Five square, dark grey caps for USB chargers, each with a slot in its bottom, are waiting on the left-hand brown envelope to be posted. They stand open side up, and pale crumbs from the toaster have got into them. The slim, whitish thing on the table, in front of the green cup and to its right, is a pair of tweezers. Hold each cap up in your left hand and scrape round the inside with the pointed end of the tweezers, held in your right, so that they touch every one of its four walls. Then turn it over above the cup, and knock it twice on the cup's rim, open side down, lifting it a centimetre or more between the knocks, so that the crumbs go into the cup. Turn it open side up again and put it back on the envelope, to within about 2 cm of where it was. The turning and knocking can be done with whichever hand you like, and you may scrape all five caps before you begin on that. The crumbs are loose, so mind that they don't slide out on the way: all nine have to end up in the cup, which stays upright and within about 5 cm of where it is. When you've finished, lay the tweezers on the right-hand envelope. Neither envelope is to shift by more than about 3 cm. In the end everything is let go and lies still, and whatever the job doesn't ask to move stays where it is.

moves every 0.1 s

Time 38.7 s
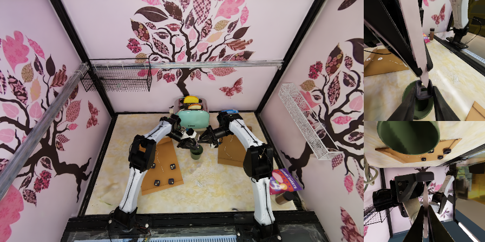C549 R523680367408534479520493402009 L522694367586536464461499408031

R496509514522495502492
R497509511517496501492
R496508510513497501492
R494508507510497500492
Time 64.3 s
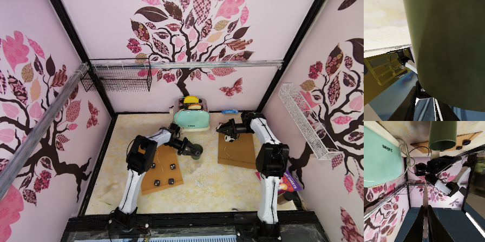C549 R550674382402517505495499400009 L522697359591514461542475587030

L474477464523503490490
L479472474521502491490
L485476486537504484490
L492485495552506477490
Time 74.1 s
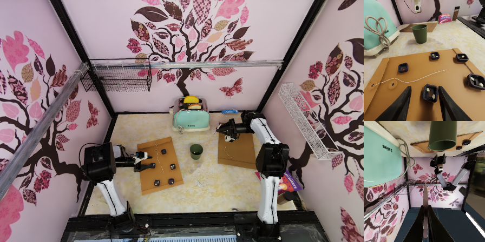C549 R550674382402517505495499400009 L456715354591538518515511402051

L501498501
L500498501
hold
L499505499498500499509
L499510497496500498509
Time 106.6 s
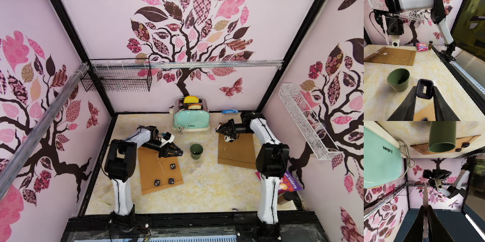C549 R549675382402519505495500400009 L496686353595520477480487403031

L457512494506494507490
L457516494506495507490
L456519493506495507490
L458520493505495507490
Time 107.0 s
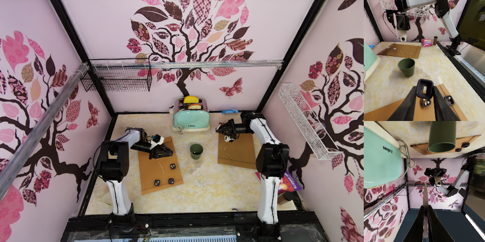C549 R549675382402519505495500400009 L482689355596525488489493401031

L459523493502494507490
L460525493498493508490
L463525492496493508490
L463529493497492507490
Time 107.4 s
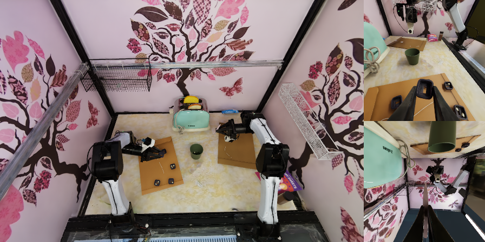C549 R549675382402519505495500400009 L470695355596529498500493400031

L464533494499492507490
L466534495500492507490
L469539496506492508490
L472542497511493509490
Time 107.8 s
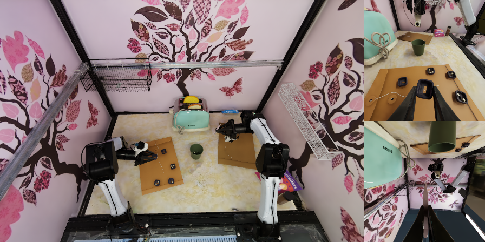C549 R549675382402519505495500400009 L459703355594532510511496401031

L480537496510495508490
L486529500513497508490
L491524501515499508490
L495525497508500506490
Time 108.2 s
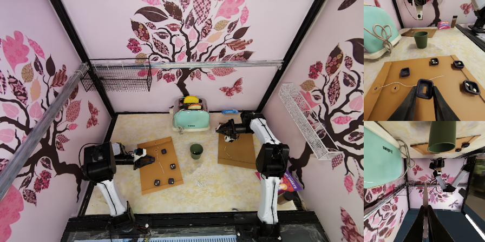C549 R549675382402519505495500400009 L456710354592534517515508401031

L496524495501500504490
L496523494497500502490
L497525491493500501490
L498524490492500501490
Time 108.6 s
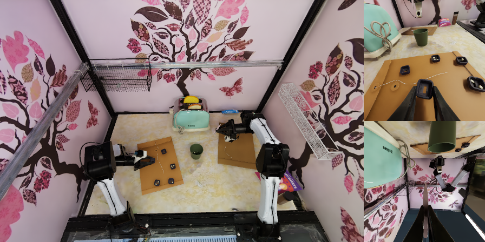C549 R549675382402519505495500400009 L456714355592535517515510402031

L498521490492500501490
L498519490493500501490
L499521489492500501490
L499522488491500500490
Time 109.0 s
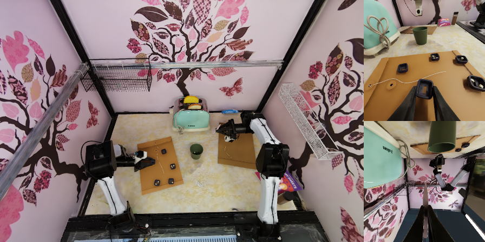C549 R549675382402519505495500400009 L456716354592534517515507401031

L499522488491500500490
L499519488492500501490
L499515490493500501490
L498513491494500501490
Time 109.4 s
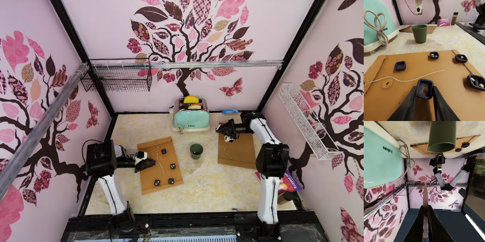C549 R549675382402519505495500400009 L456718354593534516515504401031

L498512490494500501490
L498512490494500501490
L498512491494500501490
L499511491495500501490
L500508493496500501490
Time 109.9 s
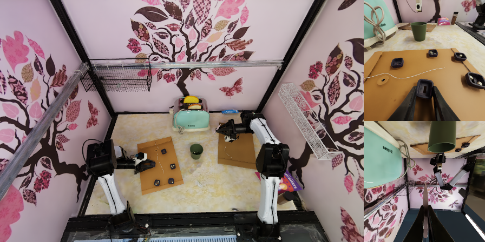C549 R549675382402519505495500400009 L456721352593535514515501401031

L500503496
hold
hold
hold
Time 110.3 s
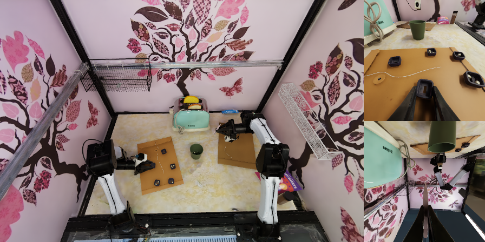C549 R549675382402519505495500400009 L456722351592536514515500401031

hold
L500499501500500500522
L500499501500500500522
L500500501500500500516
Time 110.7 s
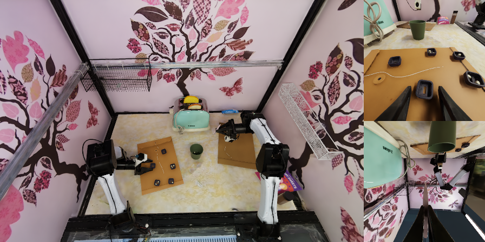C549 R549675382402519505495500400009 L456722351592536514515499401051

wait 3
L500495502503500501500
L499490504505500502500
L498481507509500503500
L498472509512500504500
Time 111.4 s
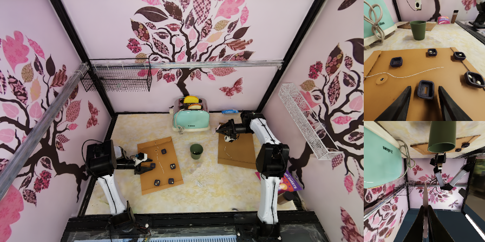C549 R549675382402519505495500400009 L455720352592537515515503401051

L502469499511501504500
L506471487508501503500
L512480471505502503500
L516486462504503503500
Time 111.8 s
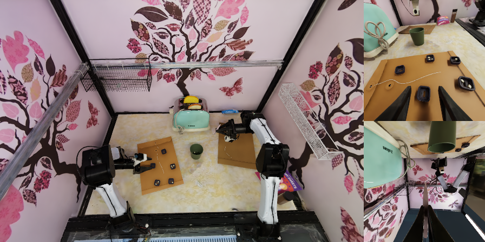C549 R549675382402519505495500400009 L457712348591538518515511402051

L516490462505503503500
L514496468506503503500
L512500475506503503500
L510502480506503503500
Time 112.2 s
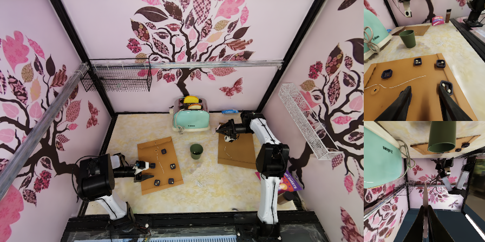C549 R549675382402519505495500400009 L461711337590539517513513402051

L509502485506502503500
L507501489506502503500
L506502492505502502500
L504503494504502502500
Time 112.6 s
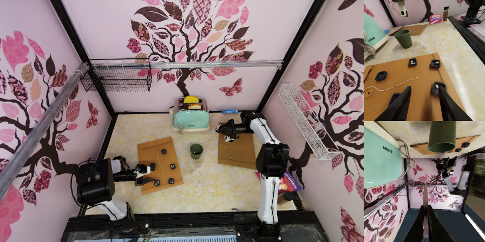C549 R549675382402519505495500400009 L462712333590540517512516402051

L504505494504502502500
L505505494504502502500
L505505494504502502500
L504503496504502502500
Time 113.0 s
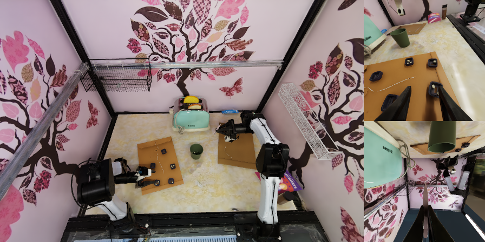C549 R549675382402519505495500400009 L463714330590541517511516402051

L503500498504501501500
L502499499504501501500
L502498499503501501500
L502498500503501501500
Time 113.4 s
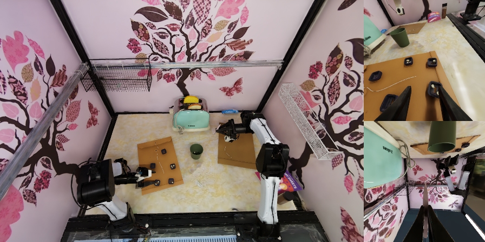C549 R549675382402519505495500400009 L463715330589541517511517402051

L502497500503501501500
L502497500503501501500
L502498499
hold
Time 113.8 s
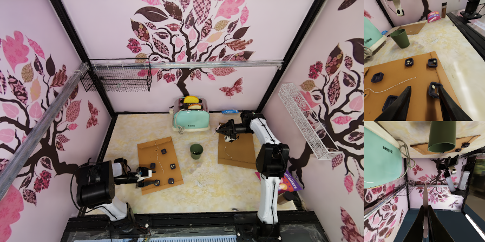C549 R549675382402519505495500400009 L464714330589542518510520403051

hold
hold
hold
L501507497496500497519
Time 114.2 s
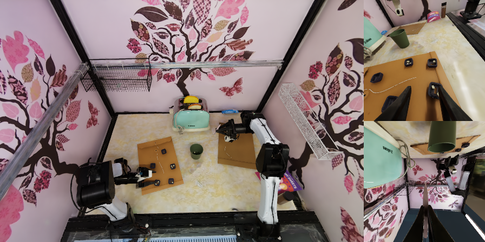C549 R549675382402519505495500400009 L464714330589542518510520402056

L501513495493500495519
L502517493491499494510
L501515494492499494500
L501507498497499495500
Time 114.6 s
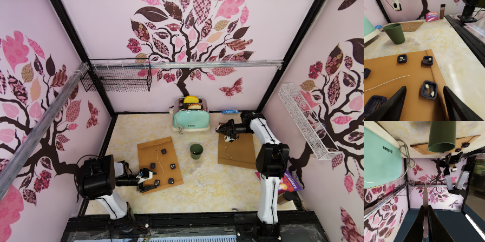C549 R549675382402519505495500400009 L465720327590541513510509401070

L501505499497499495500
L501504499497499495500
L502505498496498495500
L502505498495498495500
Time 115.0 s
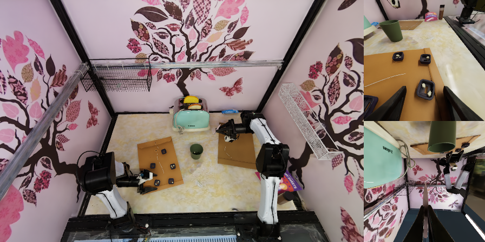C549 R549675382402519505495500400009 L465722326591540511510505401070

L502504497495498495500
L502503497495498495500
L501501499496498495500
L501499500498498495500
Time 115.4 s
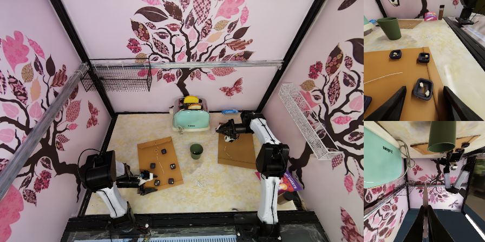C549 R549675382402519505495500400009 L465723325591540510510502401070

L501498501498498495500
L501497501499498496500
L500497502499498496500
L500498501499498497500
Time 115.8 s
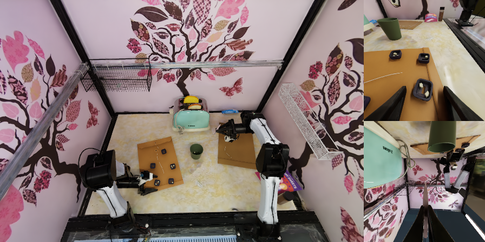C549 R549675382402519505495500400009 L465723325592538510510501401070

L500498501499499497500
L500498501
hold
hold
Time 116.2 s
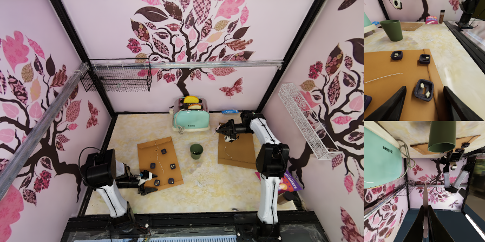C549 R549675382402519505495500400009 L465723326593536511511500401070

hold
hold
hold
L499499501
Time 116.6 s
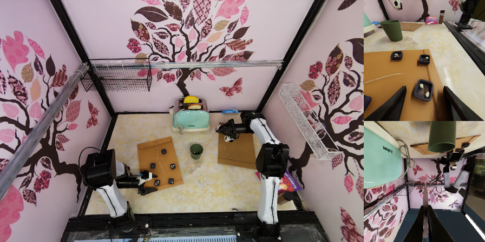C549 R549675382402519505495500400009 L465723325593536511511500401070

L497497501
L498497501
L499498500
hold
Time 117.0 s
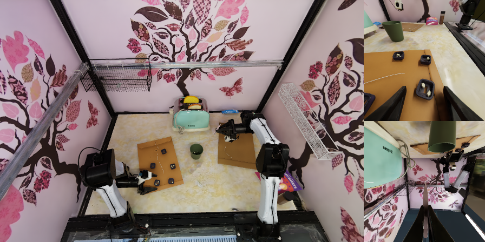C549 R549675382402519505495500400009 L465722326593535511512499401070

hold
hold
hold
L500500499501500501460
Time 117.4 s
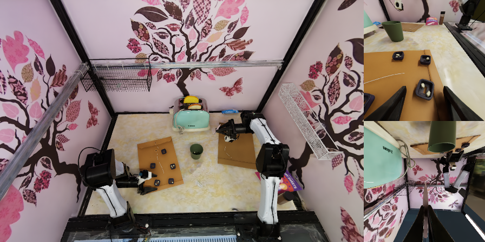C549 R549675382402519505495500400009 L465722326593535511512499401070

L500500499501500501460
L500500499501500501468
L500501499500500501488
L500501499500500501489
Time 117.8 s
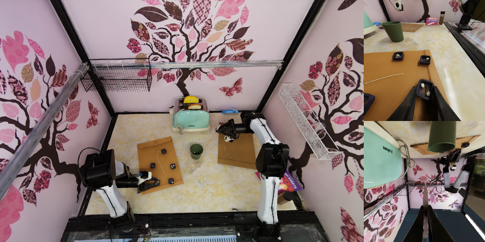C549 R549675382402519505495500400009 L465722326593535511512500401031

L500501500500500501489
L499501500500500501489
L498497504504500502490
L497492506507501503490
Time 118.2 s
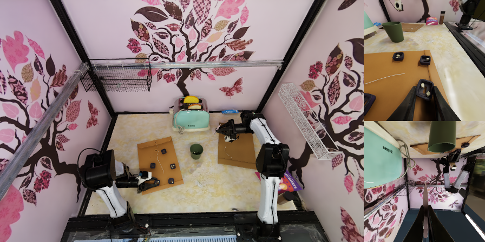C549 R549675382402519505495500400009 L465721326593536512512502401031

L496483511514501505490
L496477514518501506490
L499473512508503504490
L503474507496505501490
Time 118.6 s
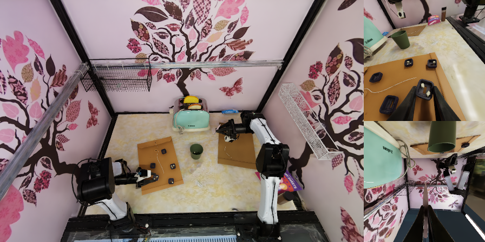C549 R549675382402519505495500400009 L464713331591538517511518402031

L513473509492509500490
L522472509494514500490
L526472508496515500490
L528474513495512500490
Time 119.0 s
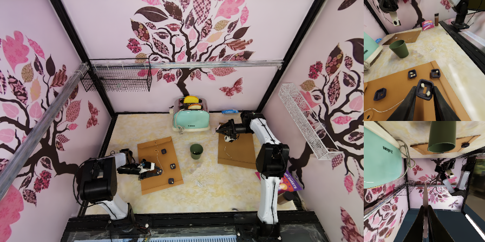C549 R549675382402519505495500400009 L470705336592539504496518402031

L530478515492510500490
L533480517490509500490
L522488513491505500490
L523492515491504500490
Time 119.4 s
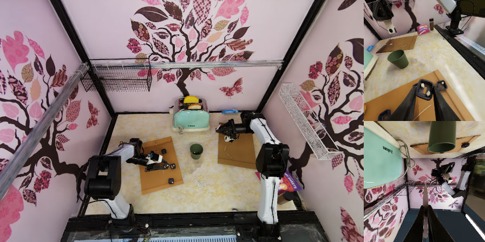C549 R549675382402519505495500400009 L479698340591540493486515402031

L527493517490504499490
L534490524492506499490
L526492518494504499490
R494500498500498500492 L526493519494504499490
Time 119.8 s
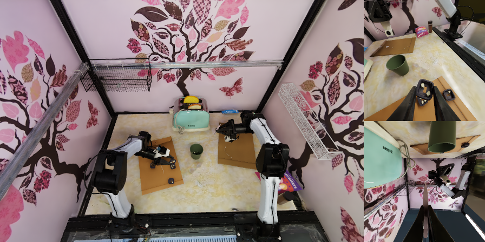C549 R549675382402519505495500400009 L488695346590540485479510403031

R489500496500497500492 L529494521494504499490
R484500494500496500492 L536494527494505498490
R486501495501496500492 L528496517494504498490
R479501491501494500492 L527497518494504498490
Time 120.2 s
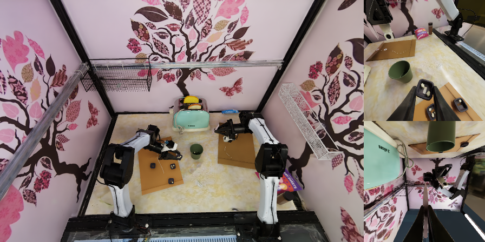C549 R547675381402519503497499400009 L497694352589540479474507404031

R474501489501493500492 L530497521494504498490
R469501487501492500492 L537497527494505498490
R476501490501494500492 L530499516494505498490
R475502488501493499492 L529500515494504498490
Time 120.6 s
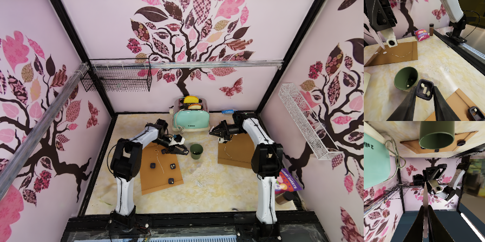C549 R539675378402519495504499400009 L506693359588540474469506405031

R476503488501493499492 L528501515493504498490
R475503487501493498492 L531502519494504497490
R478503489501494498492 L526503513494504497490
R479503489501494498492 L522504509494503498490
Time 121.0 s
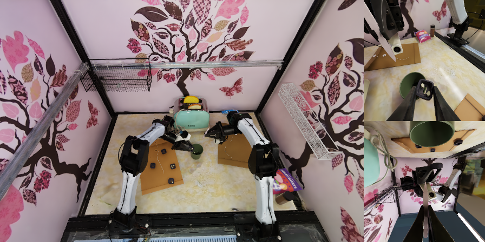C549 R533675375402519490510499401009 L514693364587540470466504406031

R483503490501495498492 L518503508494503498490
R484504490501495498492 L518503509495502498490
R485504491501495498492 L516504507495503498490
R487503492501496498492 L513505504495502498490
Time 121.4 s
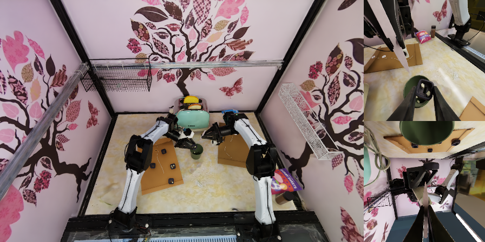C549 R528676372403521485515499401009 L518693368586539467463502407031

R489504493501497498492 L510504502495502498490
R490504494501497498492 L506504500496501498490
R489504493501497498492 L506503499496501497490
R489503493502496498492 L506504500497501497490
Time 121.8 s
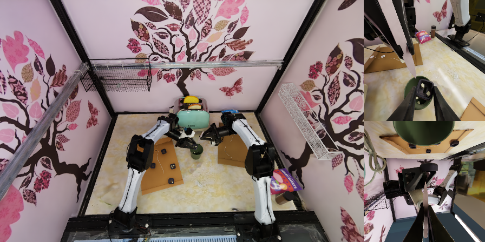C549 R526677371404522483517499401009 L519693368586539466463501407031

R490503493502497498492 L506504500497501497490
R493502495501498498492 L506504500497501497490
R496502497 L505504500498501498490
R497500497 L503502500
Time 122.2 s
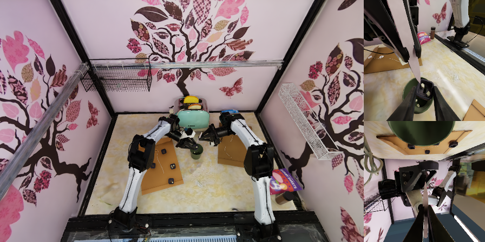C549 R524677370404523482519499402009 L520695368586537465462499407031

R497500498
R497500498 L500498501
R497500498
R498499498
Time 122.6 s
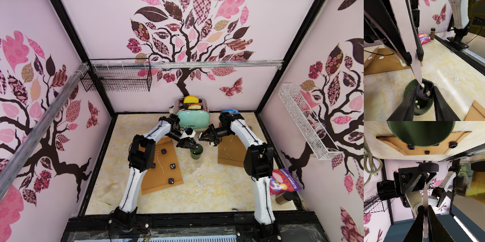C549 R524678370405524481519499402009 L520694368586536465462499407031

R499499498
hold
R500498499
R500497500
